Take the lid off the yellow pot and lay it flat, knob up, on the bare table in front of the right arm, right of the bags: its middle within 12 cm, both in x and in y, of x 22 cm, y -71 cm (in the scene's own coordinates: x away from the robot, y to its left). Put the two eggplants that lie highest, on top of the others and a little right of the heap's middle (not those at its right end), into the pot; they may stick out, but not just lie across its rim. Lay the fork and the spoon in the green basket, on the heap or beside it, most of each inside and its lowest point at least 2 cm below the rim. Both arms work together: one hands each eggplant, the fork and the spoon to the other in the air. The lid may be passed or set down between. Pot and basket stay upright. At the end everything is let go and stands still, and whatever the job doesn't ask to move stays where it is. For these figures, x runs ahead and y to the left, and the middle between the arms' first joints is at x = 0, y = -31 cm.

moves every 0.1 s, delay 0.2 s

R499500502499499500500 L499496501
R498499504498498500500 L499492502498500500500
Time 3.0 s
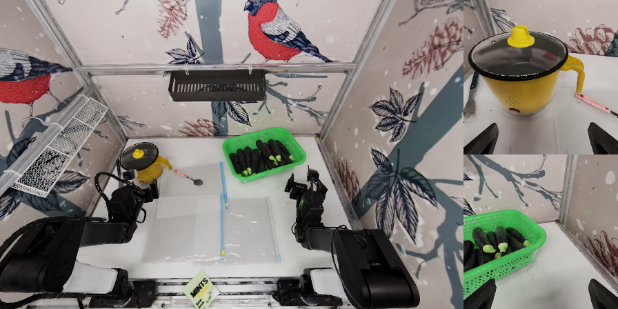C550 R572662356526516595596499474092 L405673359488532594599495514092

R495498510495496500500 L497482507496500500492
R492495516493494499500 L495469514495500500492
R489491522492492499491 L490464521492500500487
R487493523489491498491 L486470523487500500491
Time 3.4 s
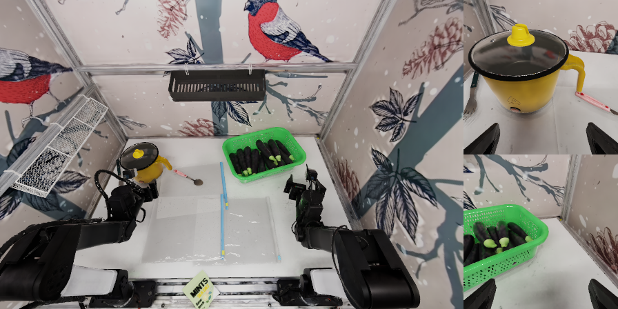C550 R571664357524520595597498476092 L405670360488535593599496515087

R488498519488491498495 L488484518484501500495
R487501519485490498493 L488492517482502500490
R485502521483488498493 L487496519481503500491
R486501521484489498500 L487497521482502500495
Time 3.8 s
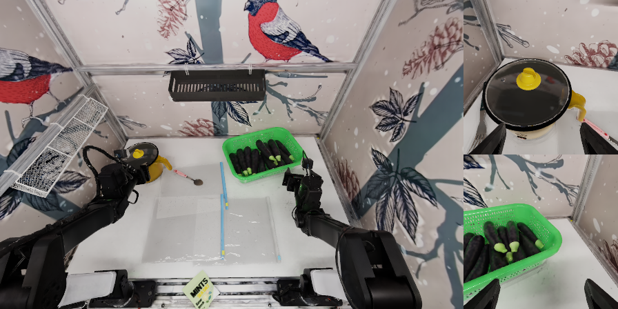C550 R567661365516528595599496485082 L400656369486538591599496517074

R484505525481487497494 L487497522484502500494
R482513526477485497494 L488499521485502500494
R480516530474483497490 L489501517487502500495
R479517529474482497493 L492502512490502500500
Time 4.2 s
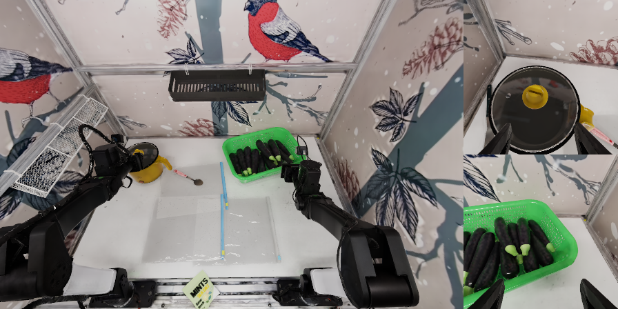C550 R563658373506540591600494496073 L396651378486550585599498517063

R479522526473482497490 L496504503493502500500
R479526523472481497494 L499504500495502500500
R479529521472481497491 L499502500497502500500
R480528517474482497493 L499499502
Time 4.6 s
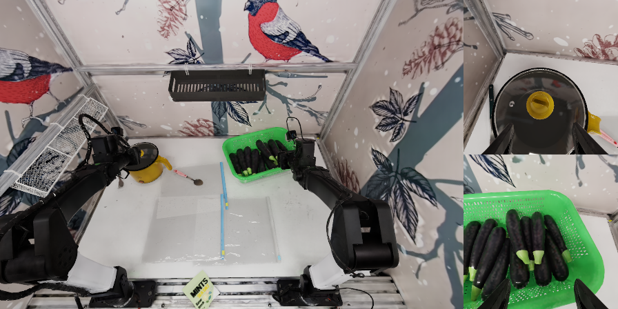C550 R557660386493559581599492514061 L393651382487558581599500516060

R484524508479486498500 L498497503
R486522503481488498495 L498497504
R487519502483489498495 L498497504
R487515506485489499500 L500498502
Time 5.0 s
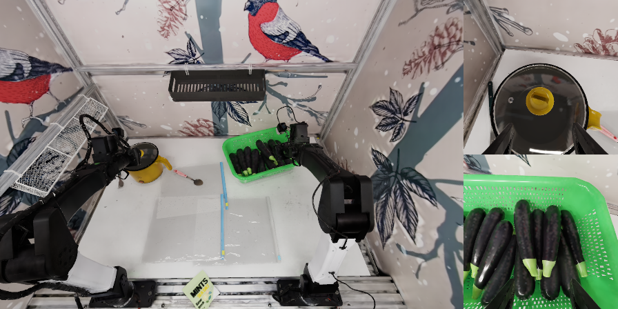C550 R553665395484574565596495529052 L393652381488559579599500516060

R488513503488490499500
R489513499489491499500
R489512498490492499500
R489510500491493500500
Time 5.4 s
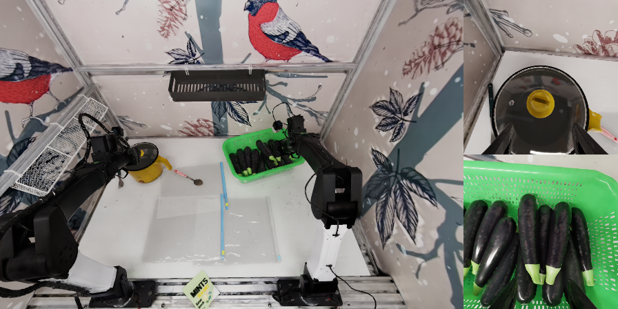C550 R551668399481581555593497537048 L393652382488559580599500515060

R489510501492493500500
R490509499493494500500
R491509499493495500500
R491509500493495500500
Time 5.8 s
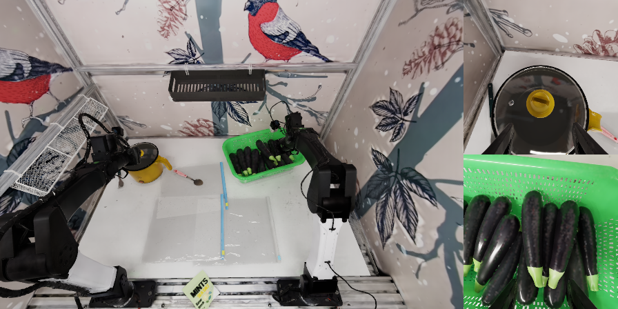C550 R549669400479585549591499541048 L393652382488559580599500515060

R492507500495495500500
R493507497496496500500
R493507495496497500500
R493506496497497500500
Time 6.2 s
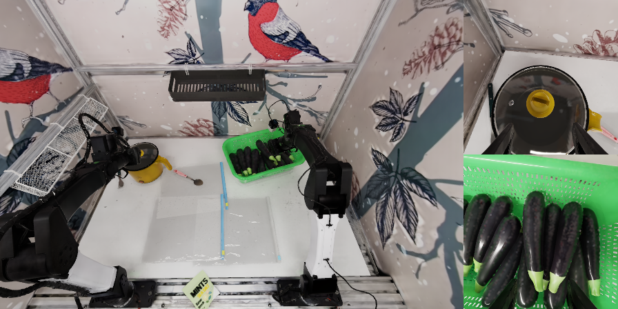C550 R549670402478586546590500543048 L393652382488559580599500515060

R494505497497497501500
R494505498498497501500
R495504499
R497503499
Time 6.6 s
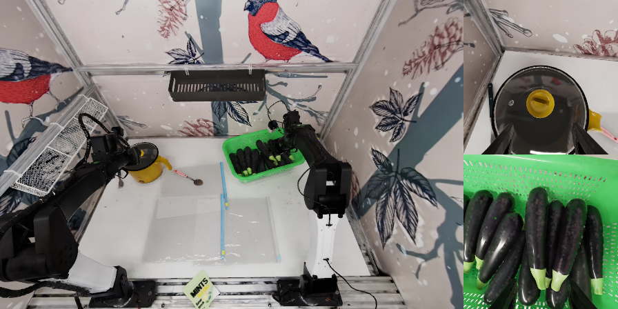C550 R548671401478587544590501543048 L393652382488559580599500515060

R498501500
hold
hold
hold
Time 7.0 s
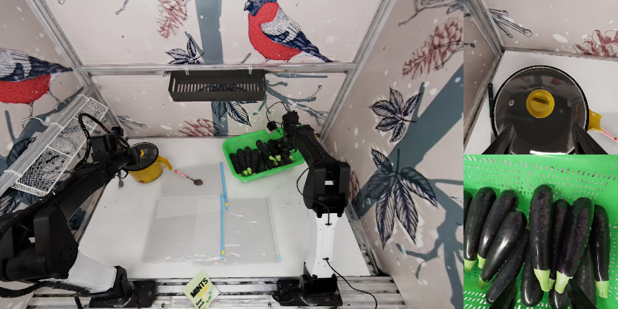C550 R547672400476587542589502545048 L393652382488559580599500515060

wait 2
R499503505501500500500 L499499504502500500500
R498505509502500499500 L498499508504500501500
R494514515 L497504515504500501495
R491521520503499499500 L496511521504499501495
R490526523503499499500 L495520525502499500494
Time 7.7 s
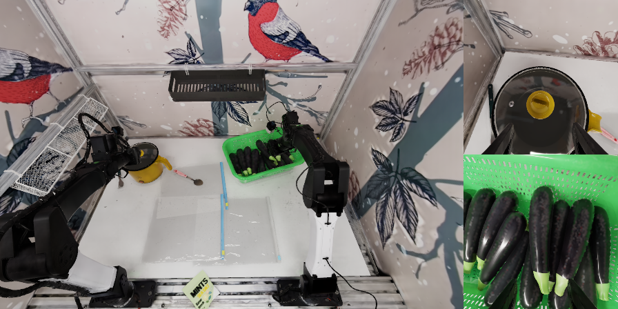C550 R547672401476587542589502546048 L393651382488559580599500515060

R491527523 L494523526502499500495
R493523520 L495519524502500500500
R495518518503501500500 L495514521502500500500
R497511513 L496508515502499500500
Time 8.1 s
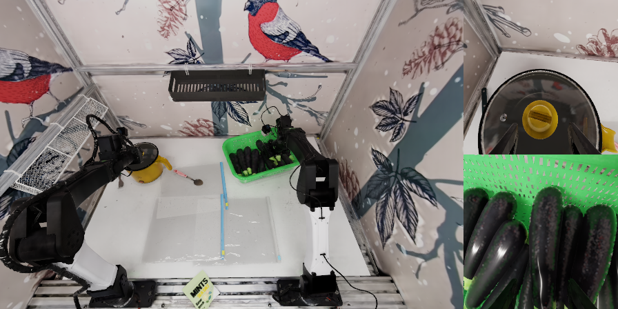C550 R543683406475588541588502548048 L392659389488559580599500515051

R499507511502502500500 L497504511501499500500
R500505506 L497503506
R500505504 L498503503
R500504502 L498505501
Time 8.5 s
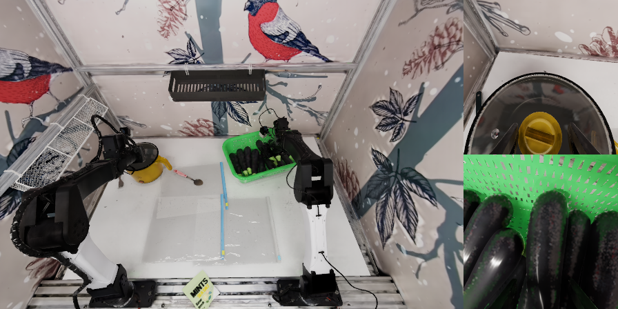C550 R542687409475587542587502548048 L391662393488559580599500515051

R500504501 L498505501
R500504501500502499495 L498505501500499500495
R500504501500502499495 L498505501500499500495
R501504501499502500494 L498505501500499500494
R501504500499501500494 L498505501500500500494
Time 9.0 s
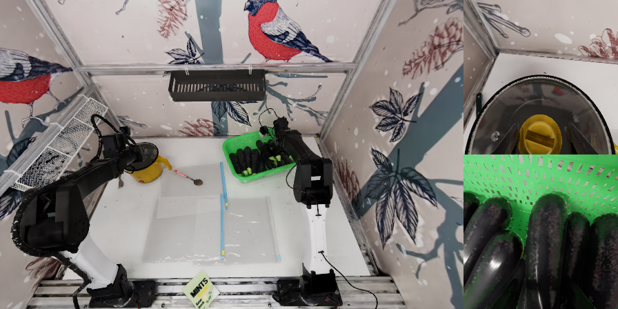C550 R541687410475587542587502548045 L391661393488559580599500515047

R501504500499501500494 L499505500499500500494
R501503499499501500494 L499503499500500500494
R501503499499500500494 L499502499500500500494
R500502499499500500494 L499502499500500500494
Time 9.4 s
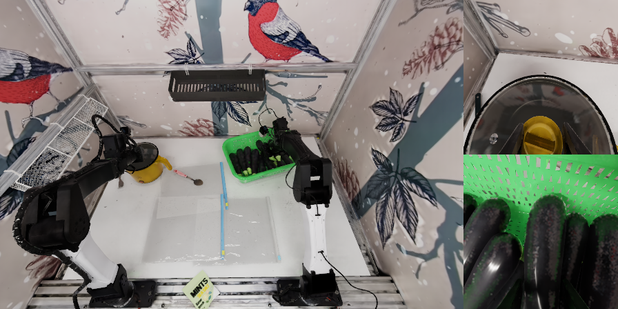C550 R541687410476587543588501547037 L391662394488559580599500515039

R500501499499500500494 L499503498499500500494
R501501499499500500494 L500503498499500500494
R500501498499500500494 L500503498499500500494
R500501498499500500495 L501503498499500500494
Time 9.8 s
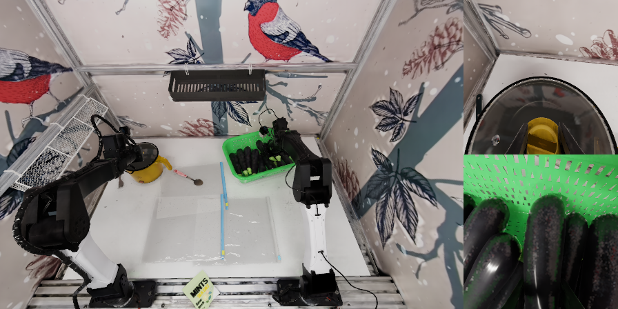C550 R541688410476587543588501547031 L391662394488558581599500515030

R500500498499500500495 L502503498499500500494
R500500498499500500507 L502503498499500500495
L502503498499500500495
R500498498 L502501498498500500507
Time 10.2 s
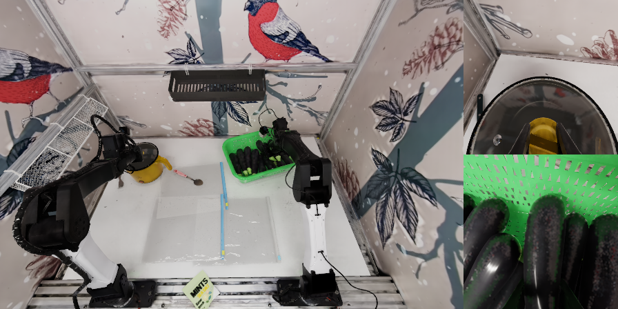C550 R541688410476587543588501547030 L390662394487558581599500515027

R500496498 L501499498
R500490498 L501493498
R500484498 L501487498
R500475497 L501476499
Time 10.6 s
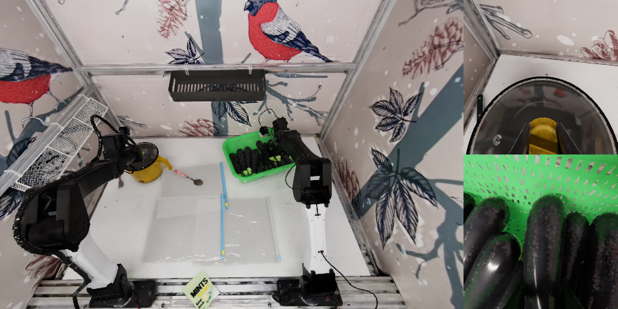C550 R542687410476588542588502547030 L390662394487558581599500515027

R500467497 L500466499
R498456492504500501500 L502455500
R497446487505499502500 L504445500503501500500
R495438479506499503500 L510442499506503500500
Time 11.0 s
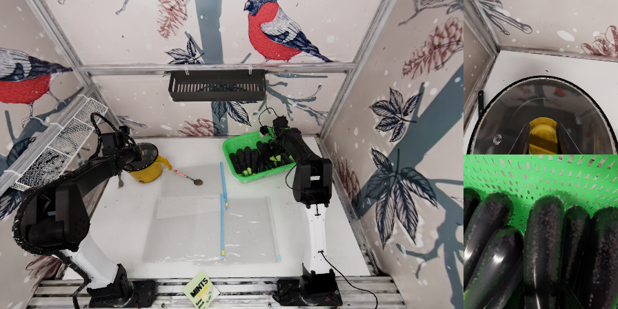C550 R542686408476589538588503547030 L390661393488562577599500516027

R493431474508499504500 L517439499509504501500
R492435474508499505500 L520438500511505501500
R490441473508499505500 L528440500512507501500
R490447471507499505500 L531443499513508501500
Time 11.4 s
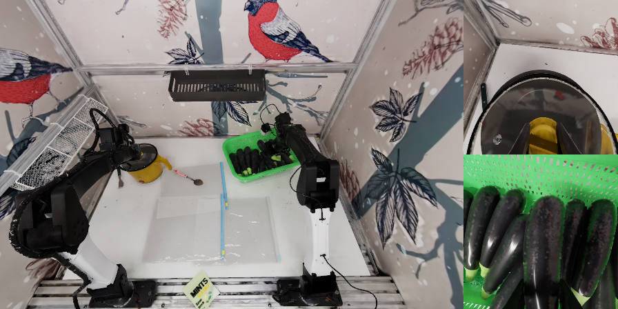C550 R541675401475589538588505547030 L392658390489568573599501515027

R491451467506499505500 L534446496513508501500
R491453472506499505500 L539452492513510500500
R492455476507499505500 L542461488511510500500
R493459479507499505500 L544468487510511500500
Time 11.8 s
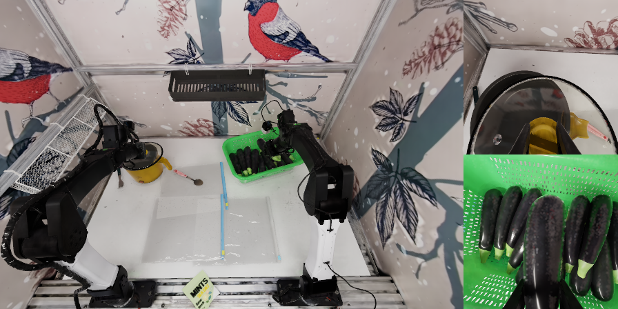C550 R539665392472588539588507547030 L401653388494566575600500508027

R494468483506499504500 L534468493510508500500
R495472488505499503500 L533467493511508499500
R496475491506499503500 L534465492512508499500
R496476490505499502500 L541465489512510499500
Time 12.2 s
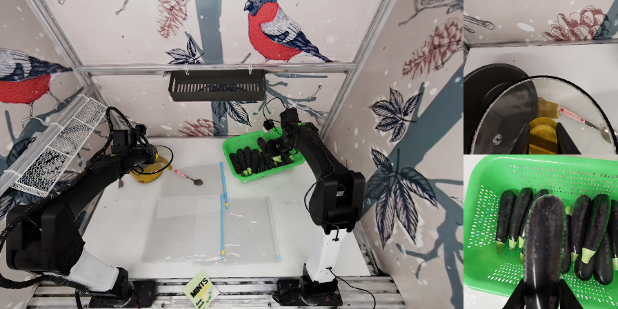C550 R538658386470587540588508547030 L413653382501567574600500498027

R496475491506499502500 L535463494513508499500
R496474495507499502500 L535463495513508498500
R497476496507499502500 L535464495513508498500
R498478497506499502500 L540465492513509497500
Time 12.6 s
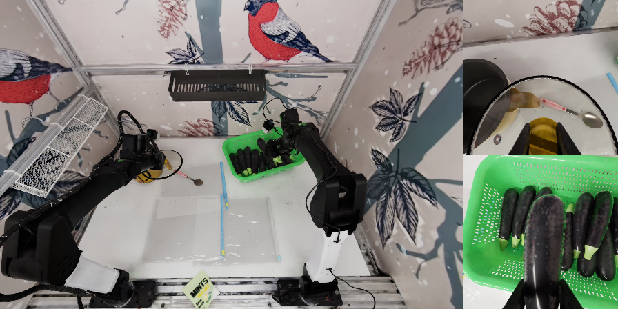C550 R538657384470587540588509547030 L426654377509568573599500487027

R497479497506499502500 L534464496513507497500
R497479497506499502500 L534463496514506496500
R498480498506499502500 L535463496514506496500
R498485500505500501500 L540465493513507496500
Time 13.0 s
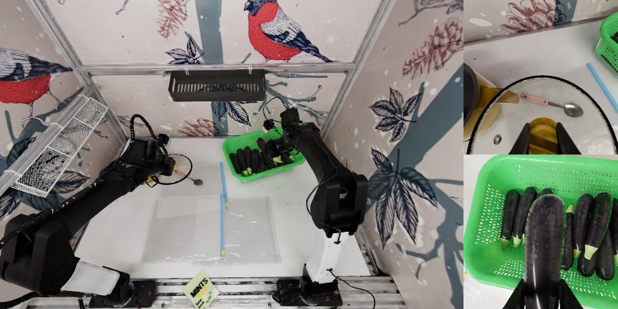C550 R538656384469586540588510547030 L436655372516569571598500478027

R499493502503500501500 L535464496513506496500
R499501503 L534464496513506495500
R500504502 L534464496513506495500
R500504502 L540465493513507495500
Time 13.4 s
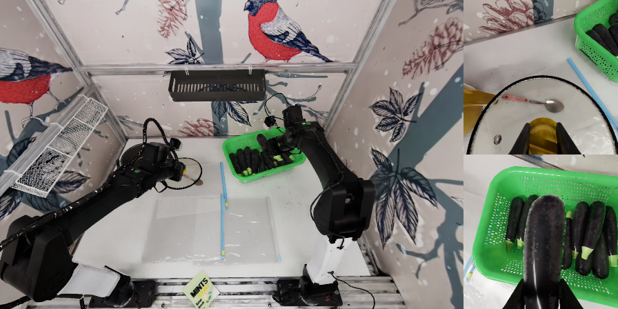C550 R537650383467584544587508548030 L448656367523568569595501468027

R500503502 L535464496513506494500
R500502501 L535465496512505493500
R500503501 L536466496512505493500
R500503501 L541467494512506493500
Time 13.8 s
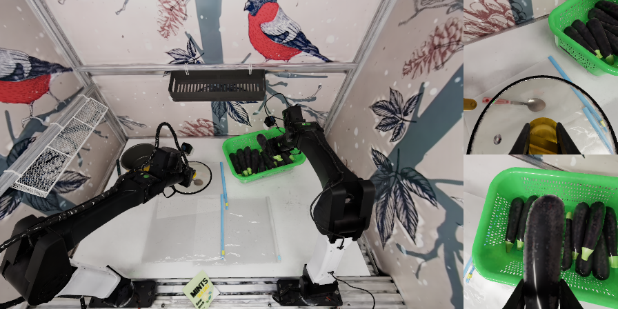C550 R537650383467583545587508548030 L459657362529568567591501459027

R500503501 L537468496511506493500
R500503501 L536472497510506493500
R500503501 L537475497510505493500
R500503501 L543478495509506494500
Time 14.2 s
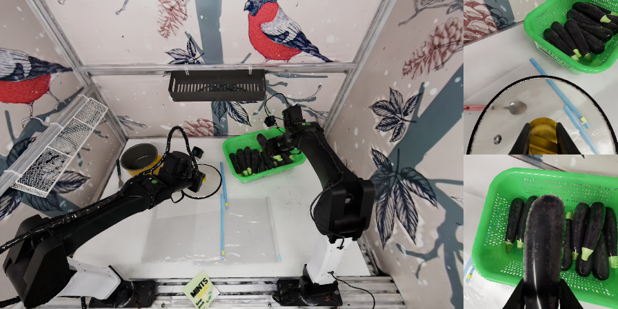C550 R537650383467583545587508548030 L470656356535567566588501452027

R500502501 L539478497509506493500
R500502501 L539478498508506493500
L541475499509505492500
L547476497509506492500
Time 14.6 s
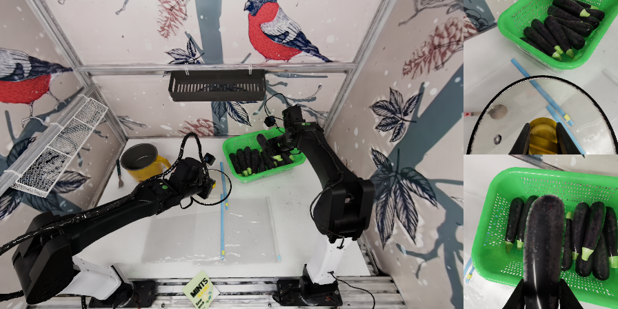C550 R537651383467583544587509548030 L480659351540567562583502444027

L543472499510506491500
L545468500510506489500
L546466502510506489500
L552468500510507489500
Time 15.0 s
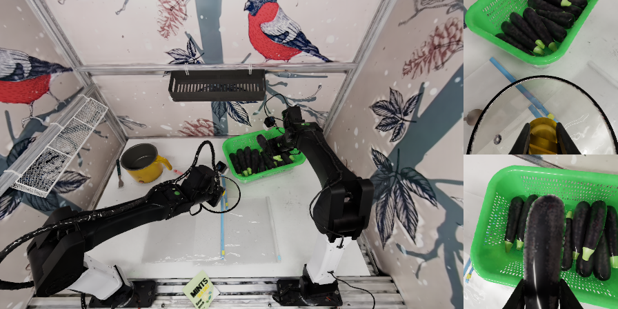C550 R537651383467584544587509548030 L489664345544569557578502437027

L547468500510506489500
L546469499509506489500
L547469499509506489500
L554469497509507488500
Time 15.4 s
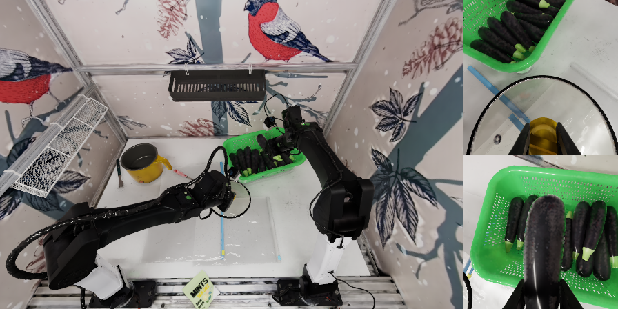C550 R537651383467584544587509548030 L500666341549569554573502431027

L548468499508506488500
L548469498508506488500
L549469498507507488500
L556471495507508488500
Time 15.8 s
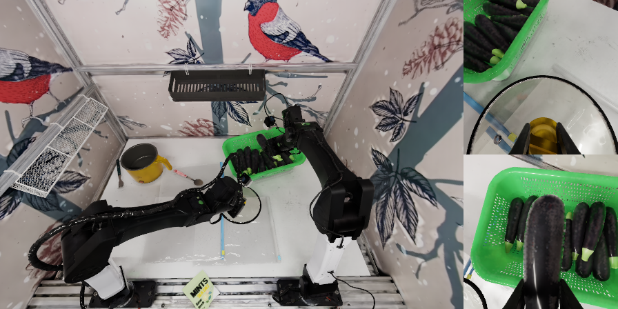C550 R537651384467583544587509548030 L510669337553568550567502426027

L550470495507507488500
L550470493507508488500
L551470493506508488500
L557471492506509488500
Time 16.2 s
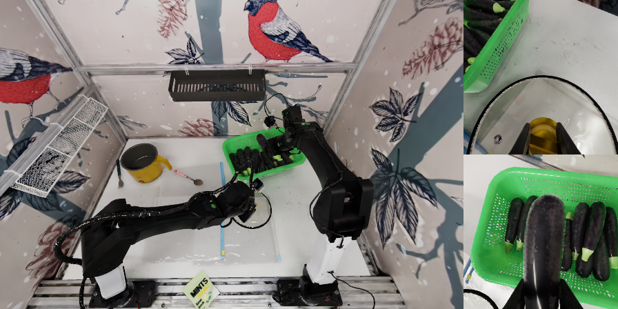C550 R537651384467583544587509548030 L521672333557568546562502421027

L550470493506508488500
L550471491506509489500
L552472490506510489500
L558473489506511489500
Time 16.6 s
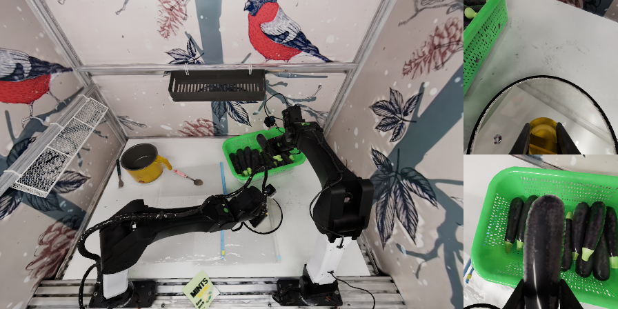C550 R537651383467584544587509548030 L531674330560568542557501418027

L549473489505510489500
L547474487505510490500
L544473489504509490500
L546472491505509490500
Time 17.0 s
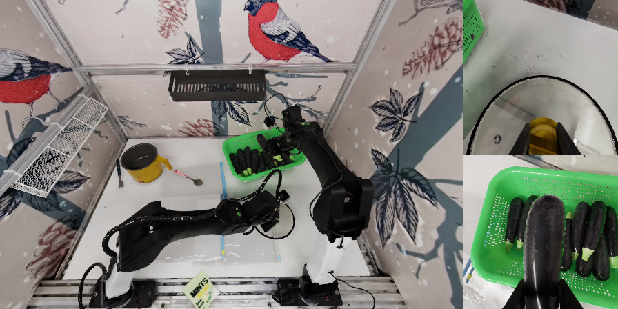C550 R537651383467584544587509548030 L543677325565567537549501413027

L540472491504508490500
L534473491504507491500
L531473493503506492500
L529472494504506492500
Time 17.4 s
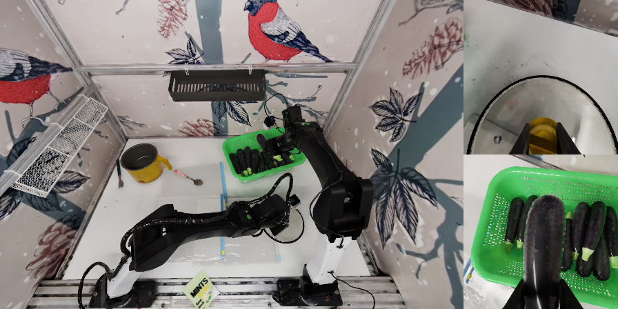C550 R537651383467584544587509548030 L552678322568565533543500410027

L528471495504505491500
L525471495504505491500
L524471495503505491500
L524471496503505491500
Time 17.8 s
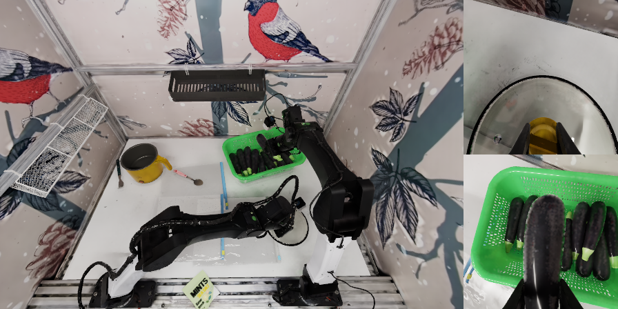C550 R537651383467584544587509548030 L556679321569566530540500408027

L525470496503504491500
L524470496504504491500
L522469496504504491500
L519469496504503491500
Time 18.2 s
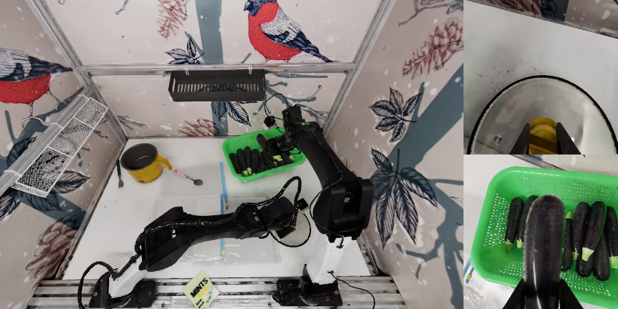C550 R537651383467584544587509548030 L558680320570566529538500408027

L518468498503503491500
L518468499503503491500
L518468500504503491500
L517468500504502491500
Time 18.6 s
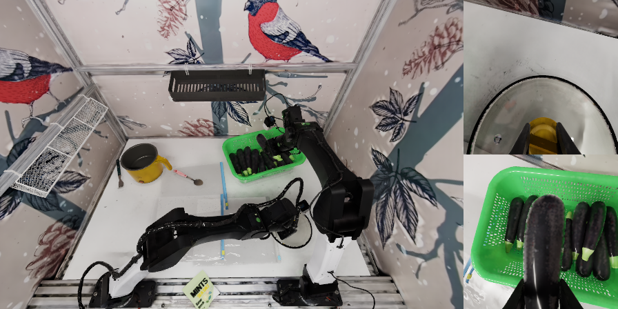C550 R537651383467584544587509548030 L559681319570566528537500407027

L515471500503502492500
L511478499502502493500
L507485499502501495500
L503492500501500497500
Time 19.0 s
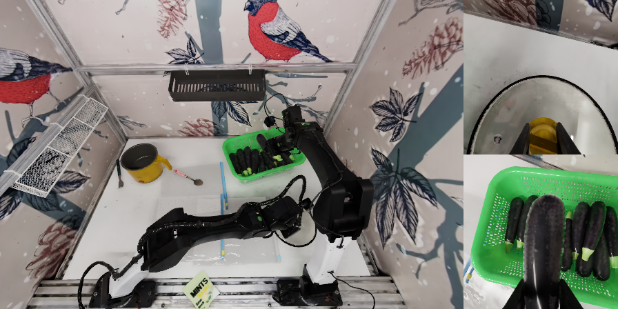C550 R537651383467584544587509548030 L562676319573562528536500407027

L501494501
L500496501
L500496501
L500496501
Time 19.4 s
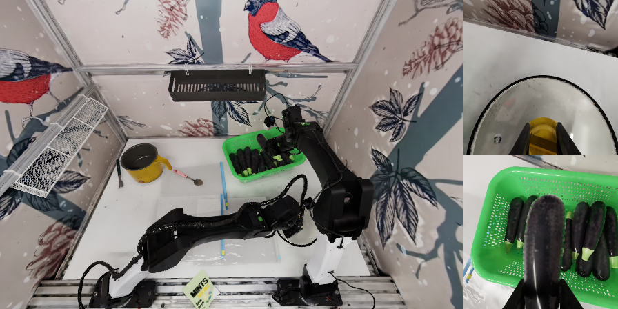C550 R537651383467584544587509548030 L563674318575560528535500406027

L499497501
L499497501
L499497501
L499497501
L499498501
L499498501
L499497501
L499498500
L499498500
L499498500
L499498500
L503501499
L506503498500501500500
L515511495500502500500
L524519493
L532533490500503500500
L531553488499504503500
L522564490498503506500
L514563493498502507500
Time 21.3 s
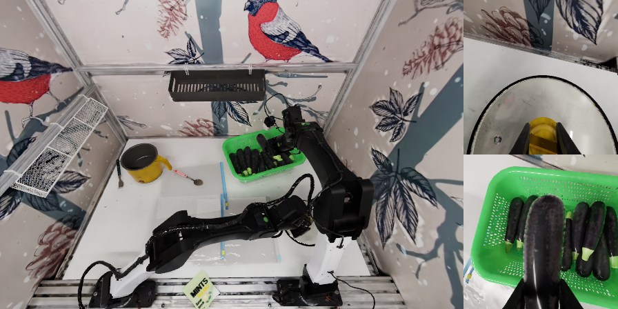C550 R537651383467584544587509548030 L571671317579555527533500406027

L506550497499501505500
L504537500
L504527500
L504526500
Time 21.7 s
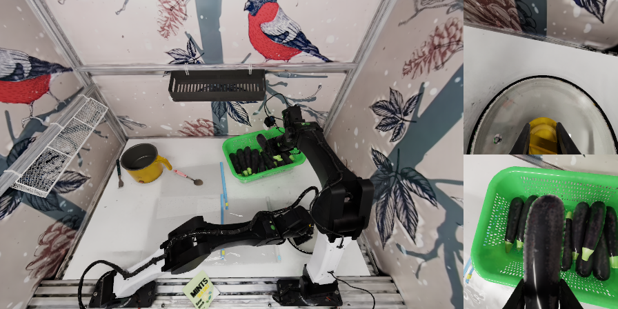C550 R537651383467584544587509548030 L575685315577559525531500405027

L502528500
L500530499499500503500
L499530499499500504500
L499529499499500504500
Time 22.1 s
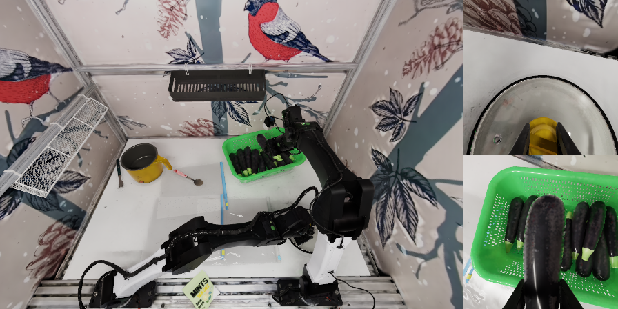C550 R537651383467584544587509548030 L576684315578557526531500405027

L499530498499500504528
L499530499499500504528
L497531498498500505516
L494534497497500508500
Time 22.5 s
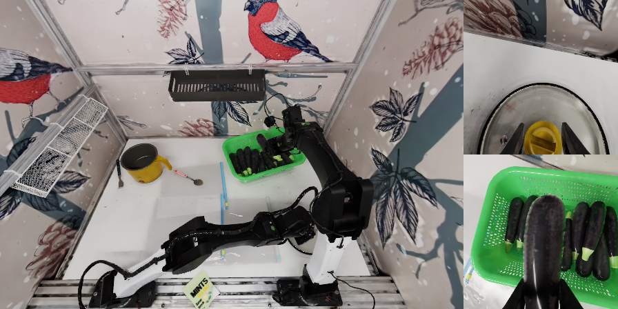C550 R537651383467584544587509548030 L577683316580554526531500405046

L492528497497500508500
L494517497498500506500
L495503498499500503500
L496496498
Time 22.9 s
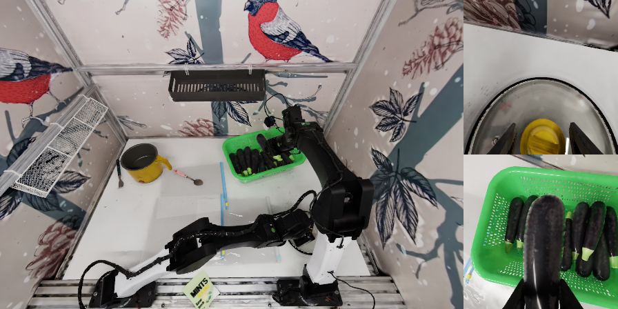C550 R537651383467584544587509548030 L577691315578557525531500405054

L494489498
L492483497
L485474498
L480461498498499500500
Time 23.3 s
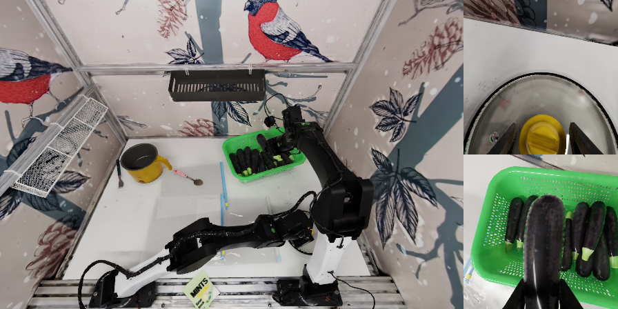C550 R537651383467584544587509548030 L576692315577559525531500405054

L472452502497498498500
L469445507496496495500
L473451509496496494500
L472456514494495493500
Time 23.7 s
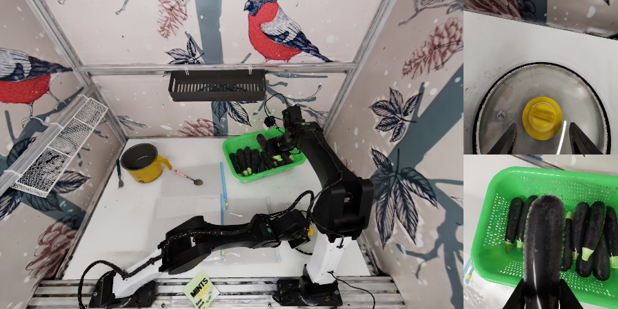C550 R537651383467584544587509548030 L570688313574562524531499405054

L467462518493494493500
L463466518491493494500
L462463519491493492500
L463460519491493490500
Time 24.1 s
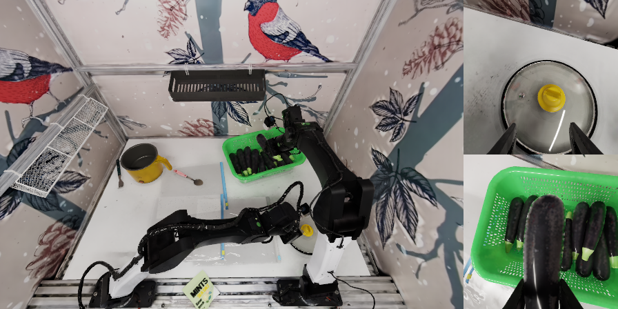C550 R537651383467584544587509548030 L560681316574562525536494407054

L461461518490493490500
L471466514492494491500
L471467514492494491505
L468468513492494491505
